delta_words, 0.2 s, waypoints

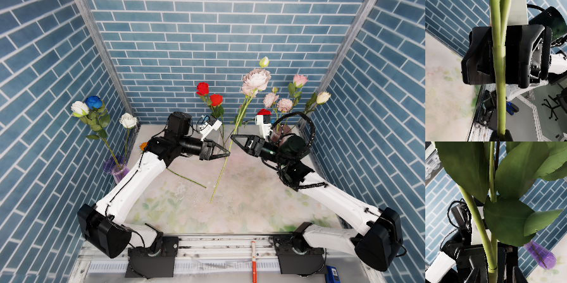R 83 450 403, -93 -21 31, 6 74 67, 28. L 53 485 363, 97 21 -9, 8 -69 -72, 4. Camera 876, 1 76 65, 100 -1 0

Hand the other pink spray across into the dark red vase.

R left 4 up 9 away 4 cw 1 close 1 L right 0 close 4
